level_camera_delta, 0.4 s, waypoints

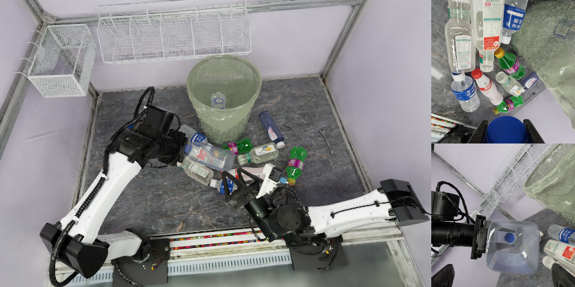R 36 637 257, -55 -10 83, 49 76 42, 92. L -109 691 368, 40 83 39, 27 -51 82, 29. Camera 940, -2 87 49, 100 2 0

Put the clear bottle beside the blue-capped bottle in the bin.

R500500500500500500501 L504482500507500495471
